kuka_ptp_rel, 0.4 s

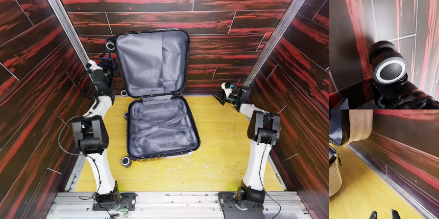R joints -14 140 105 14 -64 -19, 610 -292 153, 60 78 -17, 79 -62 -2, 16. L joints 7 123 103 45 8 -90, 629 354 432, 91 -4 42, -42 -6 90, 82. Camera -46 58 797, 63 0 -78, 0 -100 -1

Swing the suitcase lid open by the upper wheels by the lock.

R: GRIP(15.4)
L: PTP_REL {A1 0.29, A2 -3.45, A3 -7.21, A4 3.83, A5 0.00, A6 0.18}
L: GRIP(82.8)
